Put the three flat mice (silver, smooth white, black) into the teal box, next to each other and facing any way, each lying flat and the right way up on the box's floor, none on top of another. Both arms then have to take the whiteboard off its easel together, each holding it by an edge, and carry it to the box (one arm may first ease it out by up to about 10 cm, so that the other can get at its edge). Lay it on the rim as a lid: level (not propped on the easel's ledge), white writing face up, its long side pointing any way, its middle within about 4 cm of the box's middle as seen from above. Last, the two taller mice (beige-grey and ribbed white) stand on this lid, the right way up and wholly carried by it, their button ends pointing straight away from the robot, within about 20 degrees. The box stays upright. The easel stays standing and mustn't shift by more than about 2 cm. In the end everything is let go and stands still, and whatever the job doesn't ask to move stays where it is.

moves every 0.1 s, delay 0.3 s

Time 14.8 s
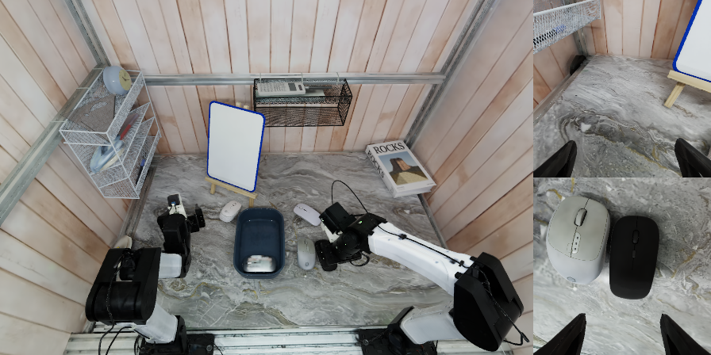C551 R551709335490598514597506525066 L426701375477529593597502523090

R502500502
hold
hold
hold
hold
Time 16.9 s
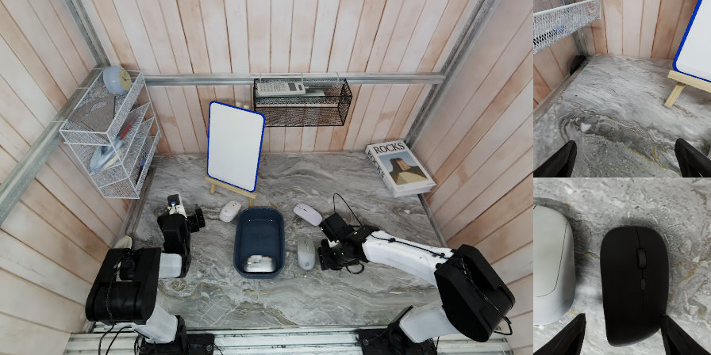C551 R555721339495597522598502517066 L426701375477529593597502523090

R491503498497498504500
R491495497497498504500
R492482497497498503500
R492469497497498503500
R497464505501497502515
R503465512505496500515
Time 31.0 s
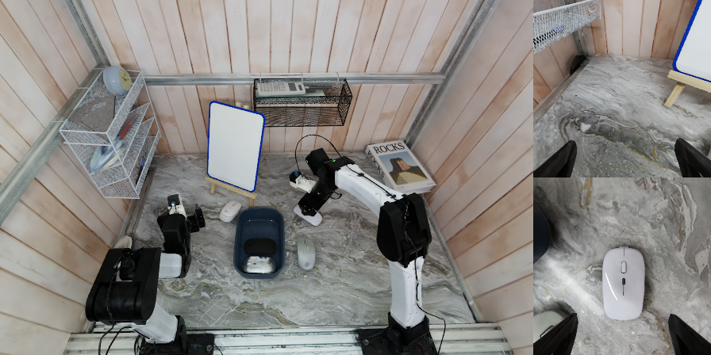C551 R539709383483598514563500578081 L426701375477529593597502523090

R496542506
R496531505
R497521504
R497514503
R498514501
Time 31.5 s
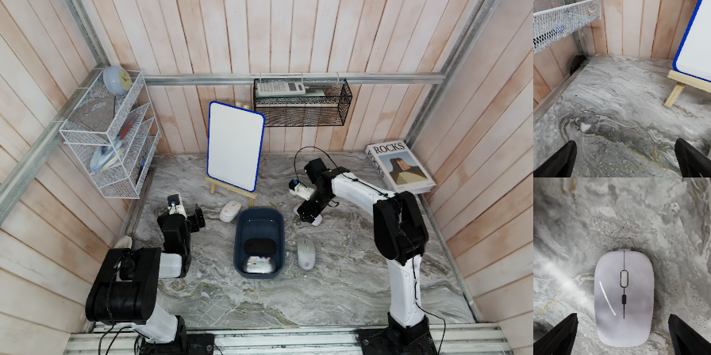C551 R539719384483597515563499578081 L426701375477529593597502523090

R499514499
R499514498
R500513498
R499508499
R499503500
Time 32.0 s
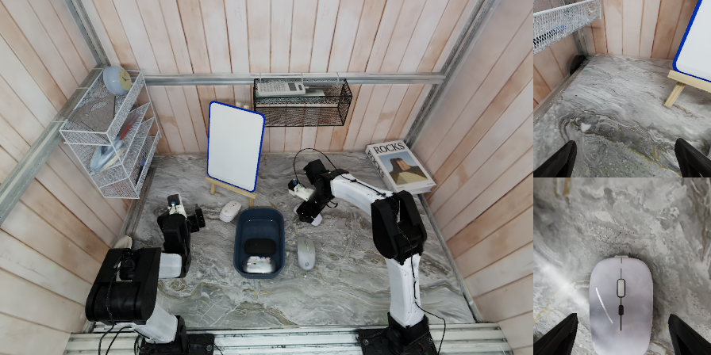C551 R539722385482597516563499578081 L426701375477529593597502523090

hold
R499498501
R499498501
R499498501
R499498501
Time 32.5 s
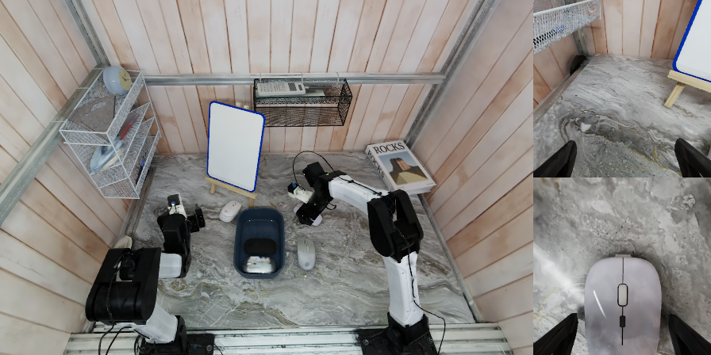C551 R539724385483598514563500578081 L426701375477529593597502523090

R499498501
R499498501
R499498501
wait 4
R500499499500500500460
R499500499500500500460
R500500499500500500479
R500499499500500500487
R500500499500500500487
R500500499500500500487
R500491499
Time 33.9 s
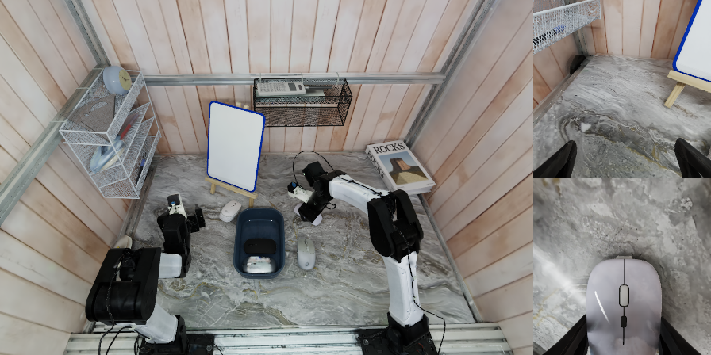C551 R539724385483598514563500578056 L426701375477529593597502523090

R500482499
R499469500
R498457501
R482456503504495503490
R468461503505489504490
R451452496508482505490
R437442489510477505490
R438443476510474502490
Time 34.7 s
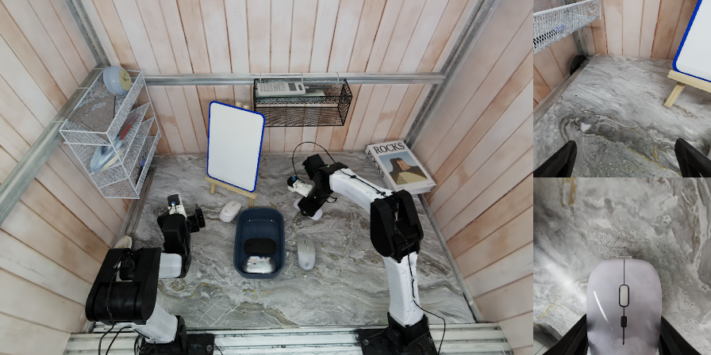C551 R536714387482597515562499579056 L426701375477529593597502523090

R444446467509474499490
R452471462505473495490
R457488464504473493490
R461511470502474492490
R463531475499475491490
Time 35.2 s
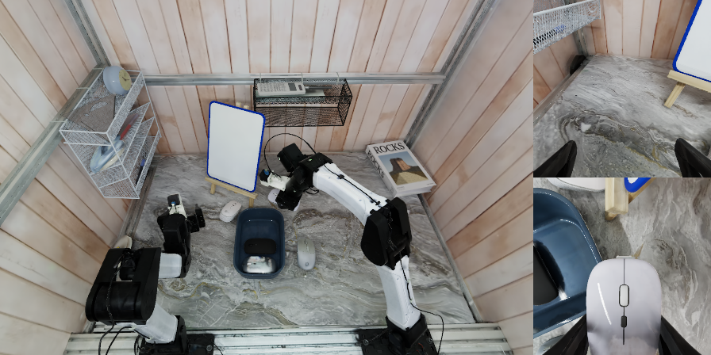C551 R510694379472594520535490593056 L426701375477529593597502523090

R472534481498480492490
R479524486499484494490
R490508492501490497490
R494496498503494500490
R497496500502496500490
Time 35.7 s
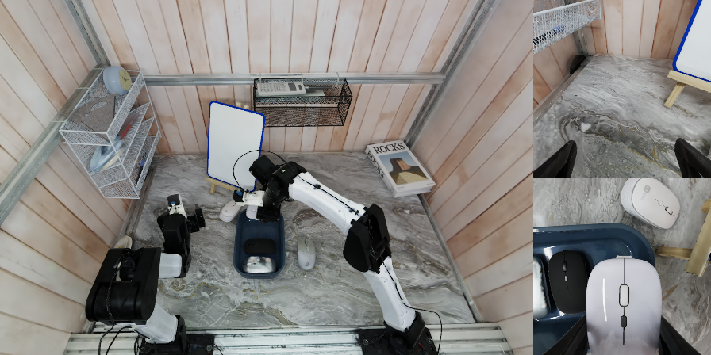C551 R496700369474596512508489599056 L426701375477529593597502523090

R498496501502497500490
R498496501502498500490
R499497501
R499498500
hold
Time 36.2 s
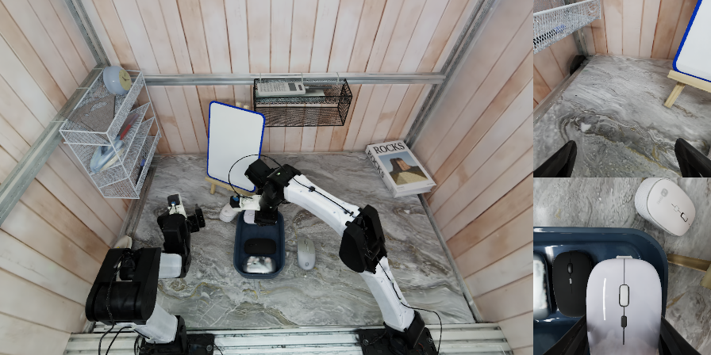C551 R495701368474596511502489599056 L426701375477529593597502523090

hold
hold
hold
hold
hold
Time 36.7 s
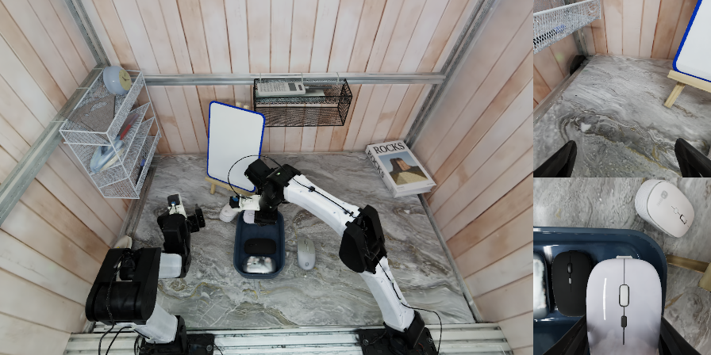C551 R494701368475596512501488599056 L426701375477529593597502523090

R500505500
R500512501
R500527501498500499490
R501540500496500497490
R500544500496500497490
R500550500496500497490
R502548499497500497490
R501542500498500498490
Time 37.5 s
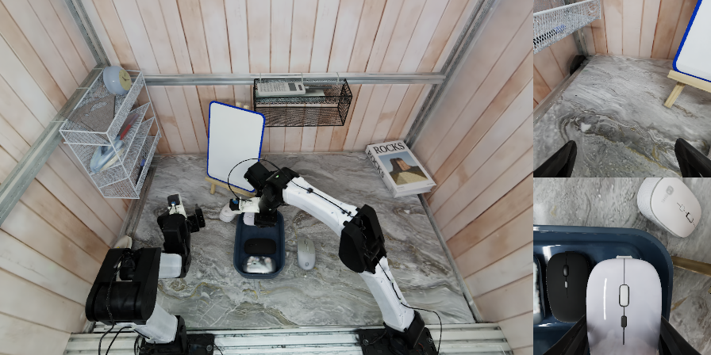C551 R494705368475596512501488599056 L426701375477529593597502523090

R500533501
R499527502
R501522500
R502519499
R503517498
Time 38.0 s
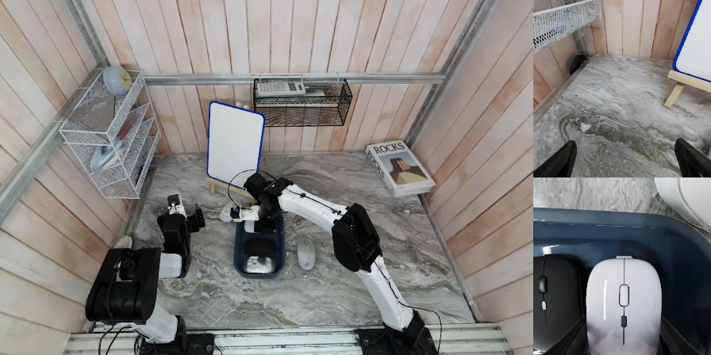C551 R494718368477597510500490599056 L426701375477529593597502523090

R504517498497500498490
R504516497497501498490
R504516497497501498490
R504514497497501498490
R503509498
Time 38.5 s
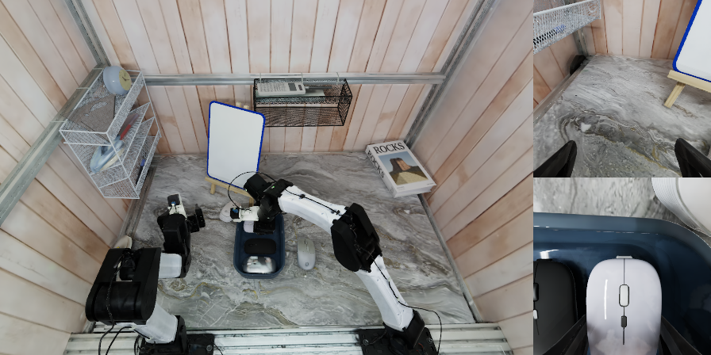C551 R493719369476597511500489599056 L426701375477529593597502523090

R502504499
hold
hold
hold
hold
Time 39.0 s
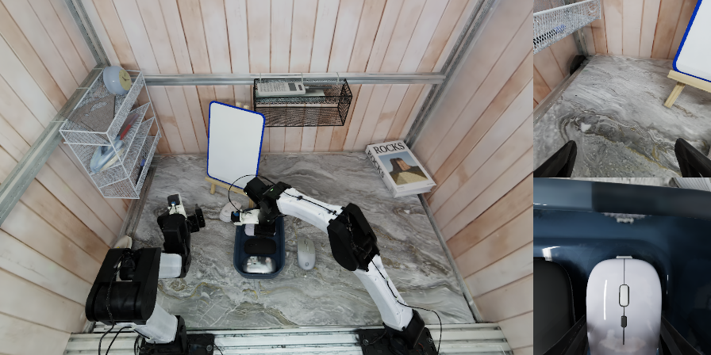C551 R494723368479597509500491600056 L426701375477529593597502523090

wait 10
R500499500500499500514
R500499500500499500508
R500498500500499500505
hold
hold
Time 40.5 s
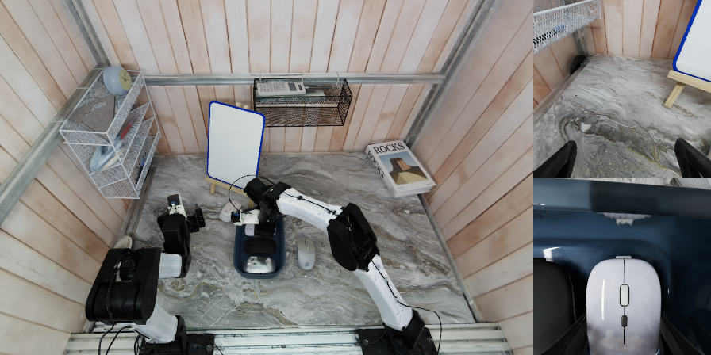C551 R494723367478597508500492600061 L426701375477529593597502523090

hold
hold
R500491501501500501500 L503494507502502498500
R499484501 L506489513505504495500
R499469501503500502500 L515474528511513489494
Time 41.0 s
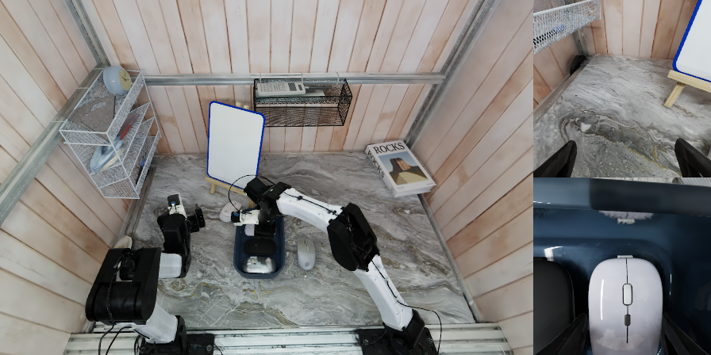C551 R494723367478597508500492600063 L426701375477529593597502523090

R498454502504500503500 L522460541516521484494
R498441503505500505500 L527450544519530481482
R498434505506500506500 L532445540520538480485
R498440508505503508500 L535445533520545480479
R498450512504506510500 L538446529520549481487
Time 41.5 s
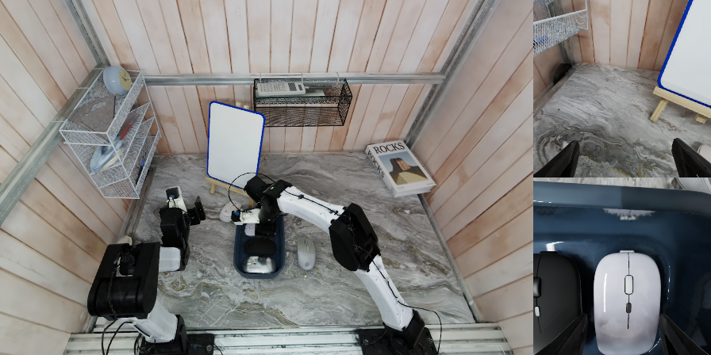C551 R495717367478597508500492600063 L429693385493520598599489509078

R499455522502512518493 L539444527519552483485
R501454535501519527493 L540440524519554485491
R506444547502523536491 L541435521517553488495
R509436553502523542494 L540434517514551491500
R510430553503521547490 L536445507508545496500
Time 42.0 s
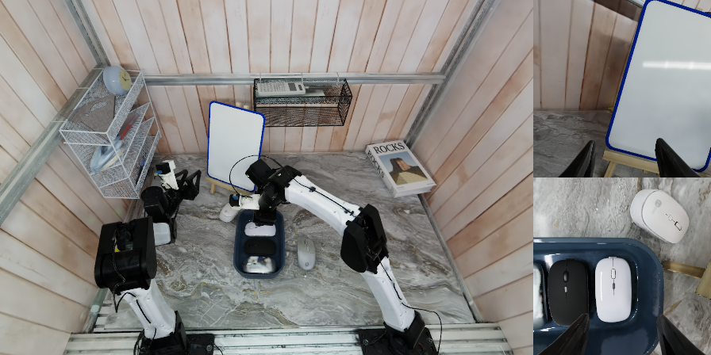C551 R493701370467594513506489599058 L437676402539494592587471461051

R510427552504518550493 L531458499504539500500
R511426550504515550491 L521481492499529503500
R510423552506513551494 L514497491496522505500
R503422553507512550500 L509508493494514504500
R498422552507512549500 L505510497494508502500
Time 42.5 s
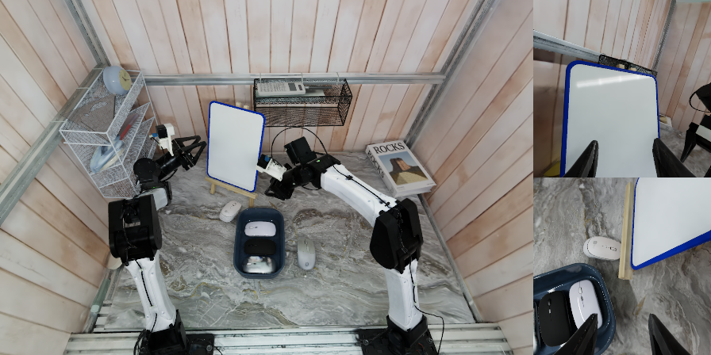C551 R501683388435571526539502592043 L448651412579474555551479417049

R492419548508510548500 L502508500495504501500
R490423545507509546500 L500507502496502500500
R495438537504505541500 L500506503497501500500
R501446530503503536500 L499505504
R508452519504502528500 L499505504
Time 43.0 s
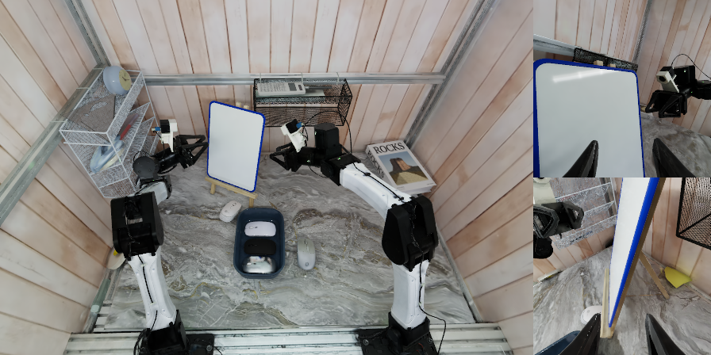C551 R503659407413527542548524584039 L451651409588478543539479410049

R512454511507501522500 L499504503
R510464506507500515500 L500502502
R506476505506501510500
R504485505504501506500
R503489505504501504500
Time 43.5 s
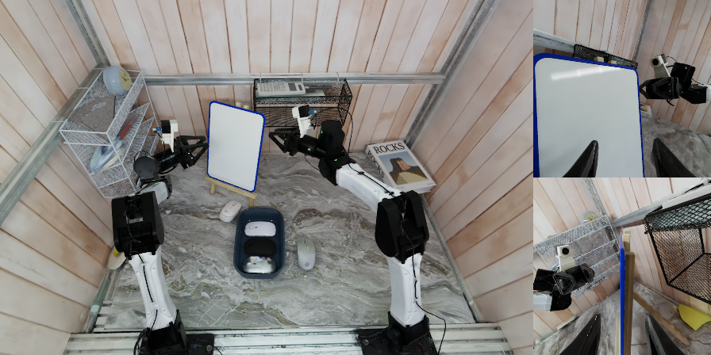C551 R503645415411497545540540582039 L451652409588479543538478410049

R503492506504502503500
R503492506504502503500
R503493506503502503500
R503496506502502502500
R503500505
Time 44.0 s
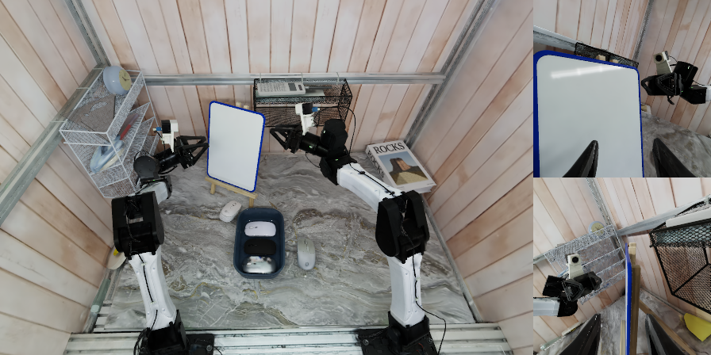C551 R503642415410492544537541584039 L451652410588479543538476411049

R502501503
R501501502
hold
hold
hold
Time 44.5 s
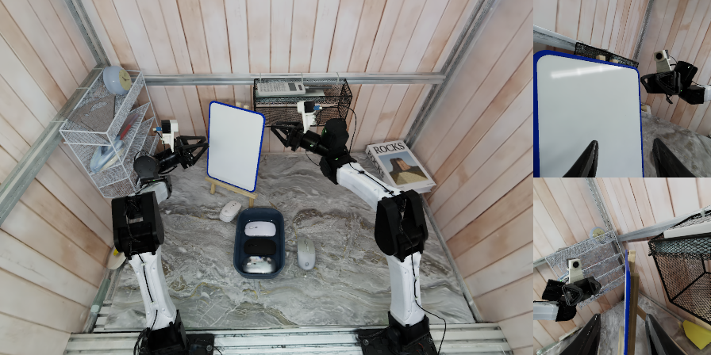C551 R504640416411489544537539584039 L451652410588479543538476411049

hold
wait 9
R494500503
R490498507499500499500
R482496511
R477496512499500498500
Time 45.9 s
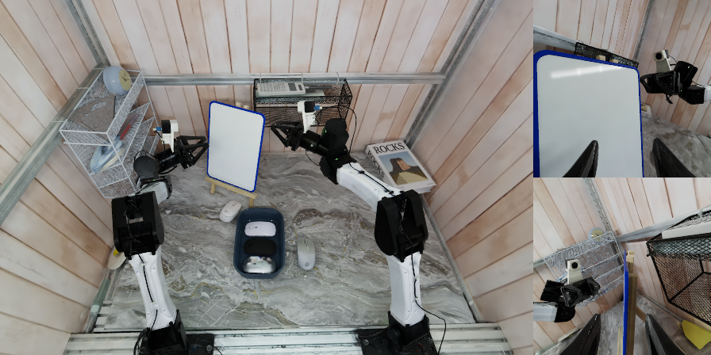C551 R504640417411489545538539584039 L451652410588479543538476411049

R477499509
R477502505
R484505502
R491504501
R495502499
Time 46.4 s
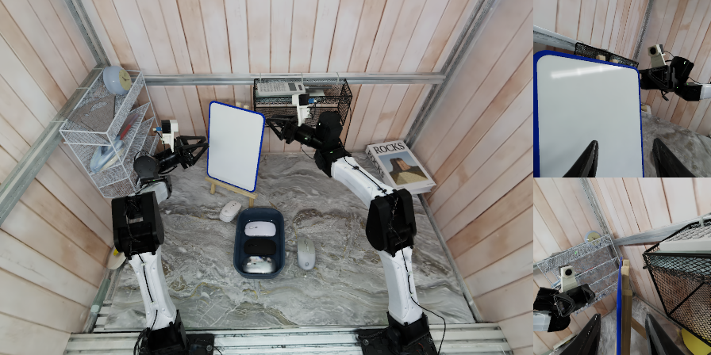C551 R499638422412489546538540583039 L451652410588479543538476411049

R496500498
R496498498
R496498498
R496498498
R496498498
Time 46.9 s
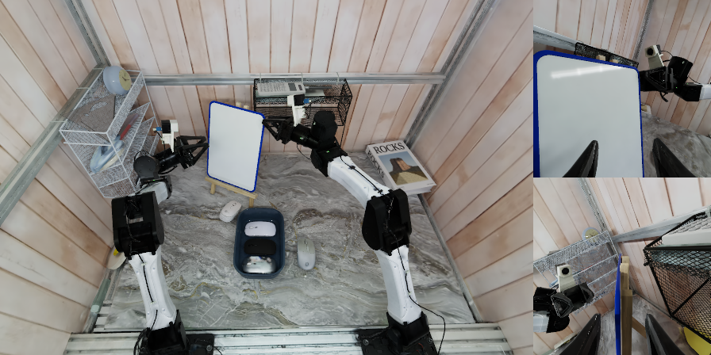C551 R497639423412492546539541582039 L451652410588479543538476411049

R497499498
hold
hold
hold
hold
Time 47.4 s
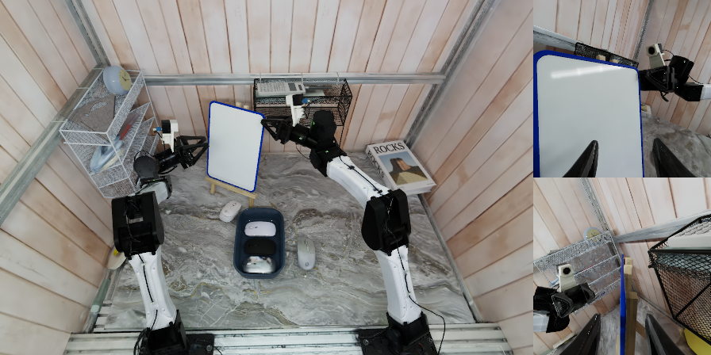C551 R496639422411491545539539583039 L451652410588479543538476411049

hold
hold
R501501501500500500476
R501501501500500500476
R501501501500500500488
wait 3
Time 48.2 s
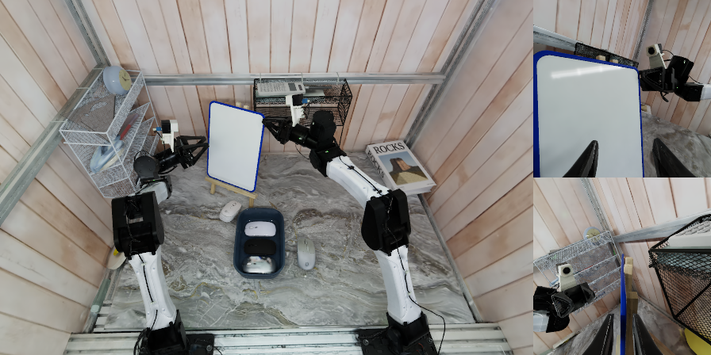C551 R496639422411491545539539583016 L451652410588479543538476411049

R499500501
R497500502
R497500503
R497499503
R498498501
R498498500
R498498499
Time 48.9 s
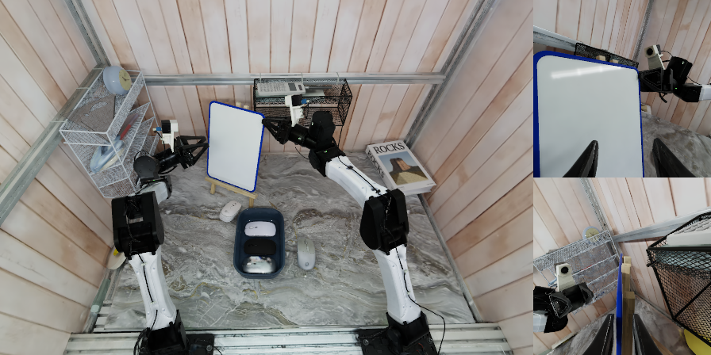C551 R495640423411491545539539583016 L451652410588479543538476411049

R499498499
R499499499
R499499499
R499498499
R499498499
R499498499
R499498499
R499498499
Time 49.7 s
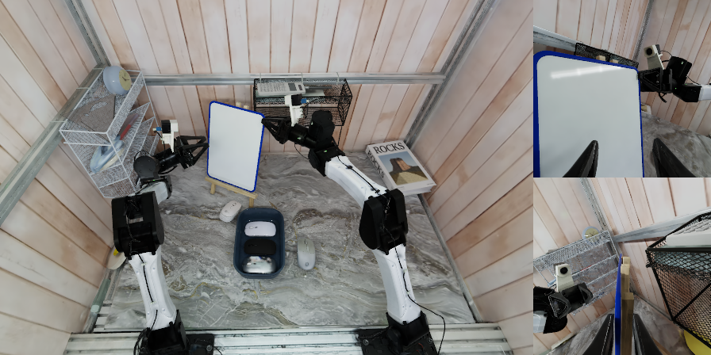C551 R495640423411491546539539583016 L451652410588479543538476411049

R499498499
hold
hold
R501499500500500500485
R501499500500500500485
hold
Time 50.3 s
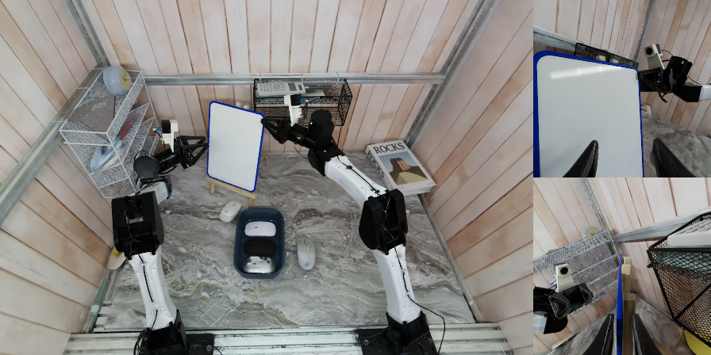C551 R495640423411491546539540583016 L451652410588479543538476411049

hold
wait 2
R502494501
R503489501
R503480499500499501497
R502474498
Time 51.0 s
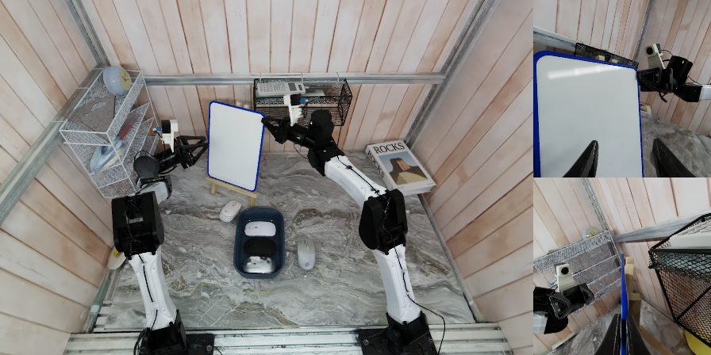C551 R494639423411491545539539583004 L451652410588479543538476411049

R505471494502495505497
R509472491504492507497
R519481488504487511497
R528485487506483515497
R536492488507481517497
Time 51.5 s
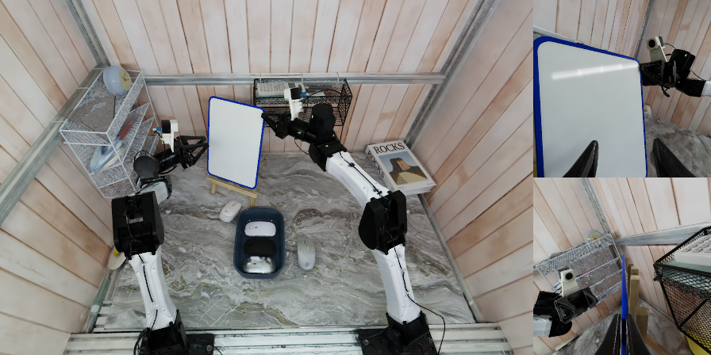C551 R494634422411492544538540583004 L451652410588479543538476411049

R538494487508480517497
R533497487509481515497
R528499486508482513497
R520497486507485510497
R516489487506489508497
